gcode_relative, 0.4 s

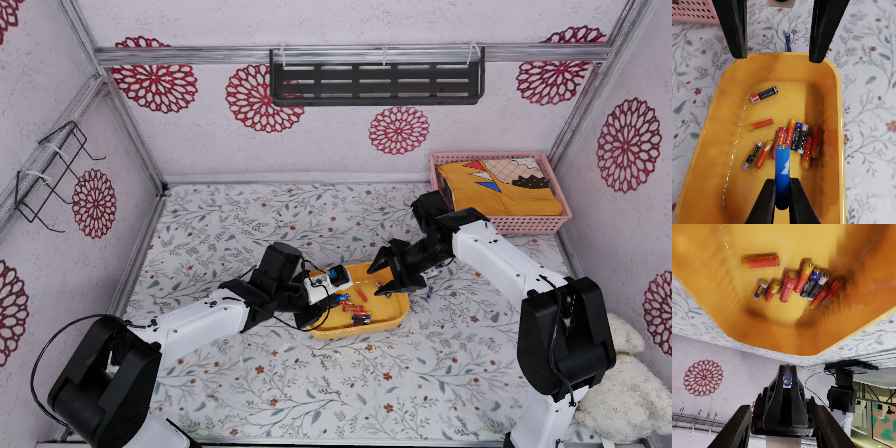R 330 -59 155, -6 71 -70, -94 -27 -19, 43. L 305 36 113, 30 -67 -67, -95 -29 -14, 9. Camera -105 1 882, 63 3 -78, 2 -100 -3

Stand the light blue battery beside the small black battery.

T1 G91 G1 X-1.0 Y25.3 Z-17.8 A0.2 B-0.4 C-0.3 S44.0
T2 G91 G1 X-0.1 Y-0.3 Z-1.0 A0.3 B0.1 C0.1 S0.0
